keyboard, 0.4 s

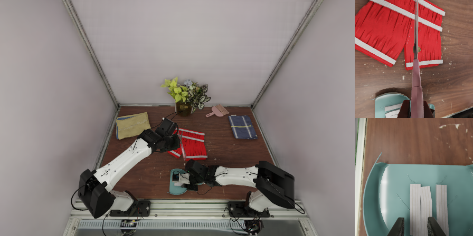R 32 864 220, -56 83 0, 1 0 100, 24. L -6 689 370, 39 86 34, 91 -42 0, 9. Camera 895, 0 78 63, 100 0 0

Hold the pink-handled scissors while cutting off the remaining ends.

R> d2 r26 L> x9
